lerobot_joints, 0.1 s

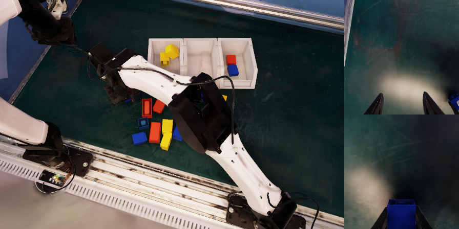R joints 65 146 126 -51 6 15, 257 193 24, 22 22 -95, 75 -67 2, 31. L joints 16 85 68 -53 1 1, 316 386 154, 32 7 -94, 25 -97 1, 52. Camera -87 -78 699, 42 13 -90, 28 -96 -1
{"right_j1.pos": 65.0, "right_j2.pos": 146.1, "right_j3.pos": 125.9, "right_j4.pos": -51.3, "right_j5.pos": 6.3, "right_j6.pos": 14.8, "right_grip.pos": 32, "left_j1.pos": 15.7, "left_j2.pos": 85.3, "left_j3.pos": 68.0, "left_j4.pos": -53.1, "left_j5.pos": 1.4, "left_j6.pos": 0.6, "left_grip.pos": 54}

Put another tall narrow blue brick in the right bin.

{"right_j1.pos": 64.7, "right_j2.pos": 139.0, "right_j3.pos": 129.3, "right_j4.pos": -55.6, "right_j5.pos": 6.1, "right_j6.pos": 14.7, "right_grip.pos": 0, "left_j1.pos": 15.7, "left_j2.pos": 85.3, "left_j3.pos": 68.0, "left_j4.pos": -53.1, "left_j5.pos": 1.4, "left_j6.pos": 0.6, "left_grip.pos": 53}
